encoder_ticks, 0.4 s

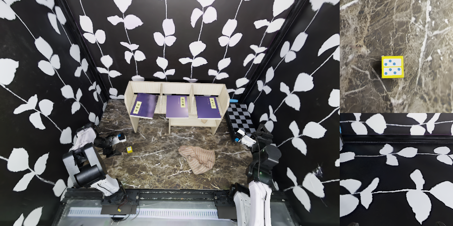R joints -24 32 26 5 -5 -90, 268 -408 294, 94 -33 -1, 1 -1 100, 69. L joints 30 92 61 -67 30 105, 249 355 94, 16 -49 -86, -95 -31 0, 78. Camera -113 52 893, 63 -1 -78, 1 -100 2
1778,2407,2342,2106,1988,1025,69,2390,3092,2744,1289,2387,3238,78

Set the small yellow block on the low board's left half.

1778,2407,2342,2106,1988,1025,70,2391,3091,2742,1275,2400,3240,79
